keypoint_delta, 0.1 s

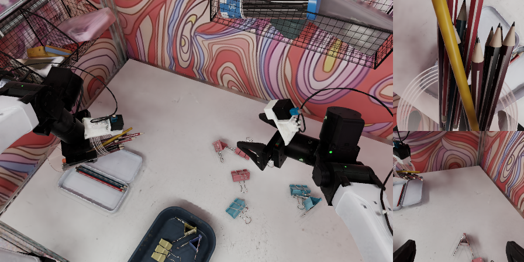R 136 507 313, -76 32 57, 61 2 79, 94. L -283 589 319, 6 99 15, 30 12 -95, 78. Camera 722, 0 85 53, 100 0 0

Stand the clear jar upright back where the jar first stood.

R500500500497500496503500504 L535486507521498553515481524
